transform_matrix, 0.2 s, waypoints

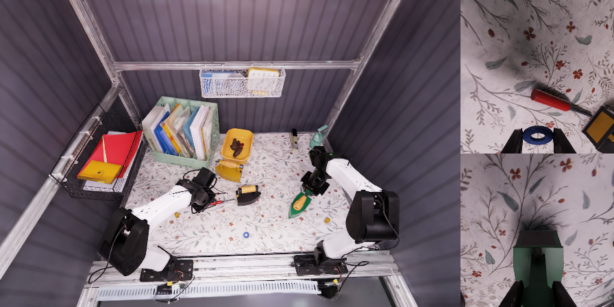R 276 -315 102, 0 0 -100, -72 -69 0, 24. L 254 150 76, 25 -14 -96, 64 -72 27, 26. Camera -118 57 883, 63 -2 -78, -4 -100 0
right matrix: 0.693 -0.721 0.005 0.276 -0.721 -0.693 -0.005 -0.315 0.007 0.000 -1.000 0.102; gripper: 0.024
left matrix: 0.725 0.643 0.247 0.254 0.684 -0.716 -0.140 0.150 0.087 0.270 -0.959 0.076; gripper: 0.026

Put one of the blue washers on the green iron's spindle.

right matrix: 0.695 -0.719 0.001 0.275 -0.719 -0.695 0.000 -0.313 0.001 -0.001 -1.000 0.102; gripper: 0.015
left matrix: 0.856 0.204 0.476 0.257 0.361 -0.893 -0.267 0.080 0.370 0.400 -0.838 0.113; gripper: 0.021
